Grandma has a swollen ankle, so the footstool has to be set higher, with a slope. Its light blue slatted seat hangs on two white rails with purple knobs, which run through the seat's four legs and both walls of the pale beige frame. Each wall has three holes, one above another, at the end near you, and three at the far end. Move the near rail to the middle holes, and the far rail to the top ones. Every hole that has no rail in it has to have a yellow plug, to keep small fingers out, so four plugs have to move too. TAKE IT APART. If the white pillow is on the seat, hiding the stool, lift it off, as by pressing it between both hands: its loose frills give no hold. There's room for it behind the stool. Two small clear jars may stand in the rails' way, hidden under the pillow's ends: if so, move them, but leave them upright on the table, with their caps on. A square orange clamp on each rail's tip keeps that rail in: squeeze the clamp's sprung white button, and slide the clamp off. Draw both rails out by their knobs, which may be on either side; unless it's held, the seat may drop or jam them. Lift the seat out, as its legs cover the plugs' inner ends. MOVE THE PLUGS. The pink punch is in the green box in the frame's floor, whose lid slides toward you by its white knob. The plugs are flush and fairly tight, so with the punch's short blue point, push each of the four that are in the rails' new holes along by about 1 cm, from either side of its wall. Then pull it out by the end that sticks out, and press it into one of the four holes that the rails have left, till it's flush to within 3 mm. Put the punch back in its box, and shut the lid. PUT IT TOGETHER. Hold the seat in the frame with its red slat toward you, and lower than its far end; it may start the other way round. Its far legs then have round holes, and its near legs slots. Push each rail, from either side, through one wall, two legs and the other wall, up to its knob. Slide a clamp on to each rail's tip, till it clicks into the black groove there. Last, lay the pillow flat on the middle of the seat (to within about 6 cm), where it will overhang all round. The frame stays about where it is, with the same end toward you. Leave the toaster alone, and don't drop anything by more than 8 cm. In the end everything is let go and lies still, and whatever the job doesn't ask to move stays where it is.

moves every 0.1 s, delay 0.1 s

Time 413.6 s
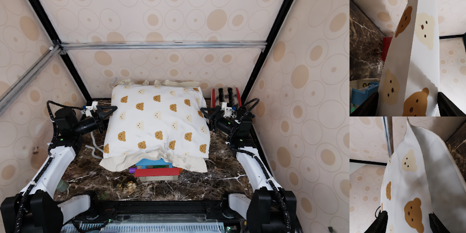C550 R531642374427509568517598505055 L436638368580508560515401494080

R487500449502488501500 L510495458504506499500
R486501446501487501500 L509494455504506499500
R486502444501487501500 L509496452504506499500
R486505449500488502500 L509498457504507499500
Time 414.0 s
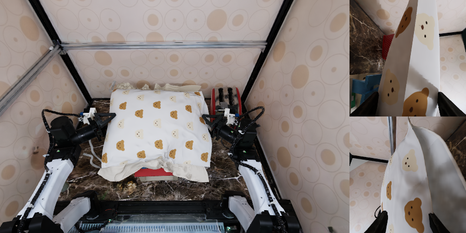C550 R532642363427507568517598508055 L437638358579507561515401492080

R487507447499488502500 L509498453504507499500
R488509446499488502500 L509499451503508499500
R488509452498488502500 L509500456503508499500
R488513454498489502500 L509502457503509499500
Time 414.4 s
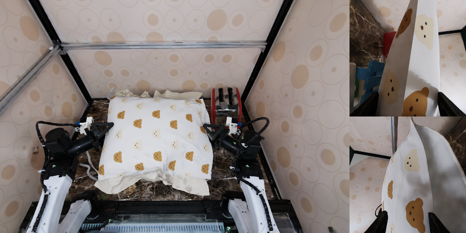C550 R532643351426505567517598511055 L437640347578507562515401492080

R488516457497490501500 L509507459502509499500
R488525465495490502500 L509515467501509499500
R489528474495490502500 L510518475501509499500
R489529484495490502500 L510518485501509499500
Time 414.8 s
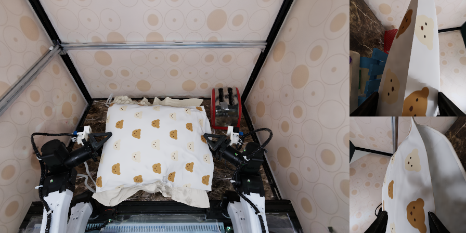C550 R531647342426505567517598511055 L437644338578506563515402491080

R489527487496490502500 L509517489501509498500
R489522488499490502500 L509513490504509499500
R489518489501490502500 L509509491506509499500
R492509491503492501500 L507500493507506500500
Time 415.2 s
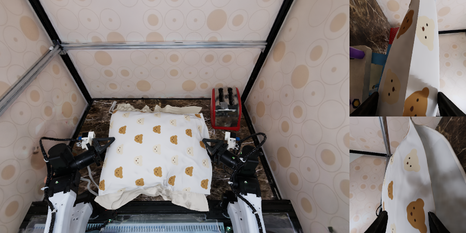C550 R532656343426510566516599504055 L437653339578509562514401497080

R494501493504495501500 L505493495508504500500
R499502494502496501510 L501491495507503500510
R503503496501498501510 L497491496507502501510
R509505495500499501506 L490491495507501501506
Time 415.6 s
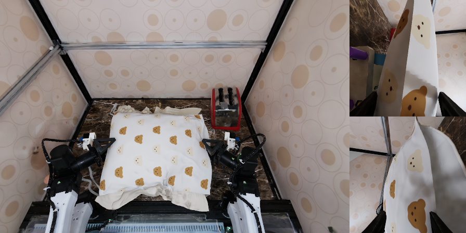C550 R532657343425507566516598507062 L437655339578509562514401497086

R512506495 L487492495506500501500
R511506494499499501500 L487491494506500501500
R504507492498497501500 L494490493505503501500
R501506491498497501500 L496490493505502501500
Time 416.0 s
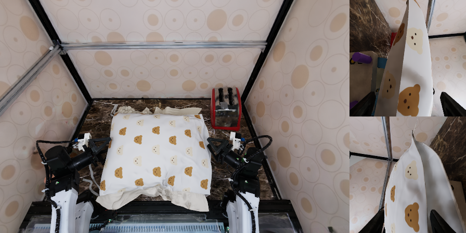C550 R537657344429507570517598508065 L431655340575508565514401496090

R501505492497499501500 L497490493505500501500
R504504493497501501500 L495491494504498501500
R504502493498502501500 L495490494504497502500
R504500493499503501500 L494491495503497501500
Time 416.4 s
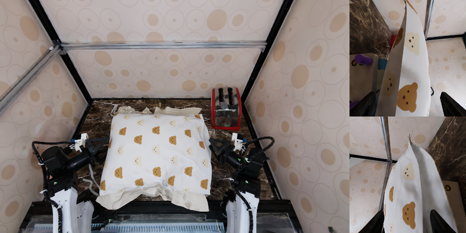C550 R539658344430507571517598506065 L429654339574507567514401495090

R502499492 L496491494504498502500
R499499493 L499491494504500502500
R497500494 L502491494504501502500
R495500493499497501500 L504491495504502501500
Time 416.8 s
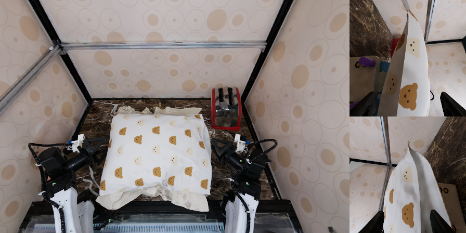C550 R542658344434507575517598506065 L427654339570508571514401497090

R495499493499497501500 L503492495504502501500
R495499493 L503492495504502501500
R496499495 L502493496504501501500
R498499497 L502494498503501501500
